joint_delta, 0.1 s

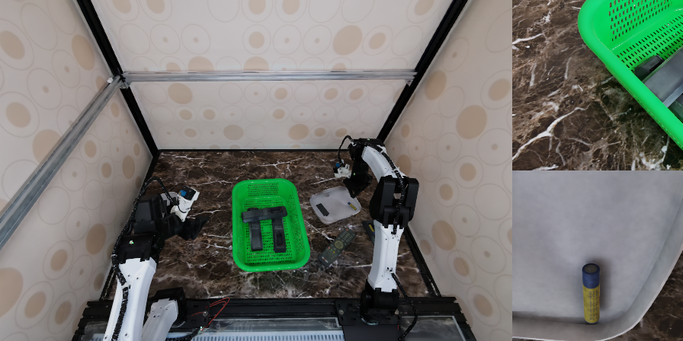R joints -5 133 120 -85 8 -38, 418 -362 82, -15 -13 -98, 56 -83 2, 22. L joints 7 45 44 -41 32 27, 248 245 223, 68 -46 -57, -56 -83 0, 72. Camera -129 65 881, 65 -1 -76, -1 -100 1

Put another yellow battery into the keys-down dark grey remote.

R500500491510500502501 L500500500500500500501
